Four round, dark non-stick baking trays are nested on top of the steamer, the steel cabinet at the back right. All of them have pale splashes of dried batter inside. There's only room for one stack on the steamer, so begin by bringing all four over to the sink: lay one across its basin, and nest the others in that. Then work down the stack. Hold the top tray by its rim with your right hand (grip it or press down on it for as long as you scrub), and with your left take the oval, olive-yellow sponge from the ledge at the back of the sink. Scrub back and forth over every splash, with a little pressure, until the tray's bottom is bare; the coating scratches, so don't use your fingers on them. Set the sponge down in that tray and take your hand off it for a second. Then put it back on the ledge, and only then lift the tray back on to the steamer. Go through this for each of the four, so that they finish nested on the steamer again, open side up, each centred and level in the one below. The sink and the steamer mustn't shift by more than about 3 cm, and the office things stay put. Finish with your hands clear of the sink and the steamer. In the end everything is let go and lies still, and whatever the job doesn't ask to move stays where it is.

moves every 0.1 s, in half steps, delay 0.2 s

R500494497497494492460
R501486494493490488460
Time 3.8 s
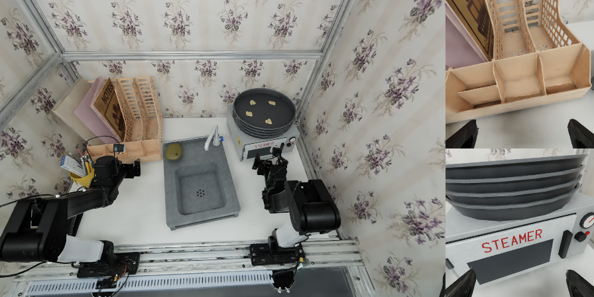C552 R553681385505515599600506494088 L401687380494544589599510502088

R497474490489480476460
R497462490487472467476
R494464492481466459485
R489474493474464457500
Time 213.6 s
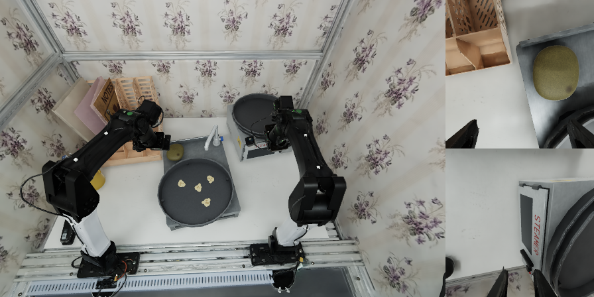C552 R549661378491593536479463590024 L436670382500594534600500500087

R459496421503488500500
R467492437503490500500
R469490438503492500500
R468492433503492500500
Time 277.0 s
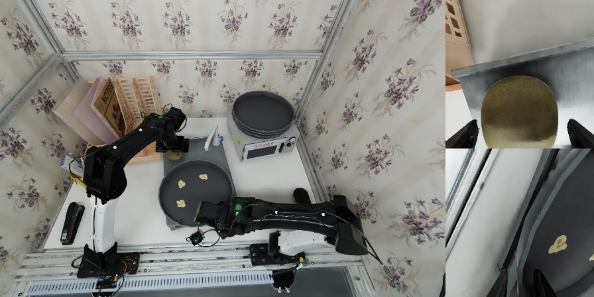C552 R499688315477591536446458573024 L451689392500596527600500501087

hold
hold
hold
hold
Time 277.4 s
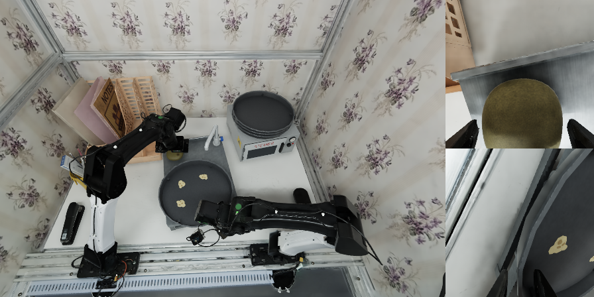C552 R499688314477591535445458573024 L450690393500596527600500502087

hold
R500500500500500500475 L502500499500502500460
R500500500500500500475 L502498499500502500460
R500500500500500500491 L502498499500502500460
L502498499500500500460
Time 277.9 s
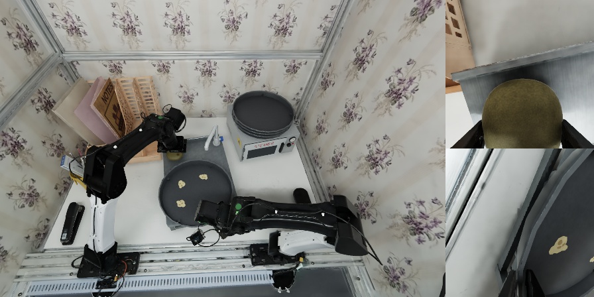C552 R499688314477591535446459573005 L450690393500596527600500502068

R502500499500500500496 L502498499500500500460
R502500499500500500495 L502498499500500500460
L502474499
L502448499
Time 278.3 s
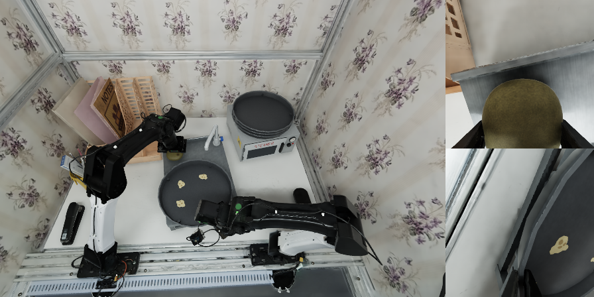C552 R499688314477591535446459573005 L450690393500596527600500501068

L502420499500516500490
L503404500502530499490
L503418485498544501490
L504438472494552502490
